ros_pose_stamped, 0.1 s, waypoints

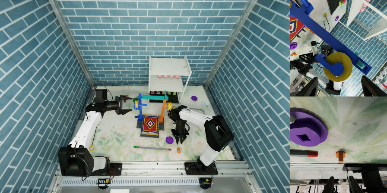R 147 -179 67, -51 -4 -86, 8 -100 0, 25. L 315 144 279, 30 -90 -32, 64 -5 76, 70. Camera -122 58 892, 63 -1 -78, -1 -100 0
right_pose: {position: {x: 0.1467, y: -0.1795, z: 0.0671}, orientation: {x: 0.964, y: 0.040, z: -0.262, w: 0.009}}
right_gripper: {position: 0.0251}
left_pose: {position: {x: 0.3148, y: 0.1438, z: 0.2786}, orientation: {x: 0.720, y: 0.374, z: -0.090, w: 0.577}}
left_gripper: {position: 0.0704}

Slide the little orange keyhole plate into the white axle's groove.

right_pose: {position: {x: 0.1338, y: -0.1815, z: 0.0421}, orientation: {x: 0.965, y: 0.039, z: -0.259, w: 0.007}}
right_gripper: {position: 0.0248}
left_pose: {position: {x: 0.3145, y: 0.1442, z: 0.2782}, orientation: {x: 0.716, y: 0.375, z: -0.091, w: 0.581}}
